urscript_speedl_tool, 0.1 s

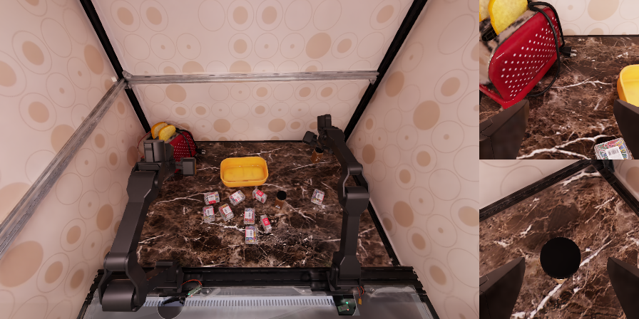R 416 731 701, 32 78 54, 86 1 -52, 63. L -250 586 477, -1 62 78, 100 2 0, 63. Camera 876, 0 77 64, 100 1 0

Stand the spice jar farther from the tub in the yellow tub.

speedl(in_tool([-0.013, -0.010, 0.063, 0.00, 0.00, 0.00]), a=5) # right
rq_move(68) # right
speedl(in_tool([0.000, 0.000, 0.000, 0.00, 0.00, 0.00]), a=5) # left
rq_move(69) # left
